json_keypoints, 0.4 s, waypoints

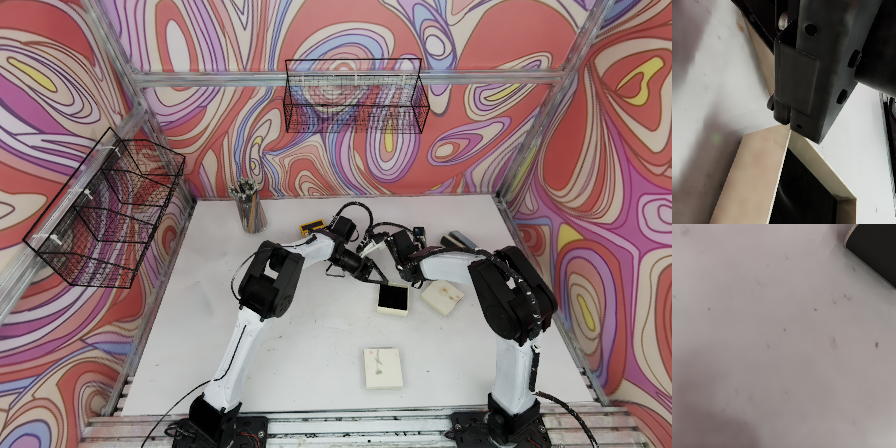R 418 -221 28, 53 -45 -72, -28 -89 35, 2. L 362 -88 44, -36 -86 -37, -58 -11 81, 0. Camera -116 48 845, 66 0 -75, -2 -100 -1
{"right": {"points": [354.5, -167.7, 114.7, 420.8, -211.2, 23.9, 414.7, -231.2, 31.8]}, "left": {"points": [405.2, 14.6, 88.7, 356.6, -89.2, 51.9, 368.3, -87.1, 35.8]}}

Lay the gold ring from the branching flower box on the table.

{"right": {"points": [354.4, -170.5, 106.5, 419.7, -217.7, 17.1, 414.0, -235.4, 24.5]}, "left": {"points": [403.3, 14.5, 87.3, 355.8, -89.0, 48.1, 367.6, -86.4, 32.1]}}
